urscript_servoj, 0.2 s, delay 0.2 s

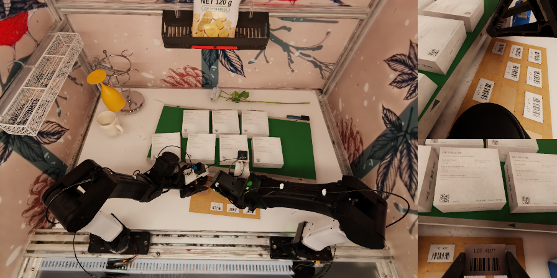R joints 64 83 44 -32 43 58, 223 -104 100, 70 -9 -71, -6 -100 7, 44. L joints -37 88 21 30 33 23, 209 30 65, 19 -83 -52, -97 -23 1, 43. Camera -128 10 886, 54 1 -84, 3 -100 1
servoj([1.1236, 1.4526, 0.7663, -0.5619, 0.7497, 1.0201]) # right
rq_move(135) # right
servoj([-0.6475, 1.5354, 0.3612, 0.5189, 0.5815, 0.3943]) # left
rq_move(138) # left

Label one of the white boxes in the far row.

servoj([1.1194, 1.4168, 0.7937, -0.5548, 0.7636, 1.0168]) # right
rq_move(163) # right
servoj([-0.6482, 1.4093, 0.4189, 0.3980, 0.5762, 0.3985]) # left
rq_move(254) # left
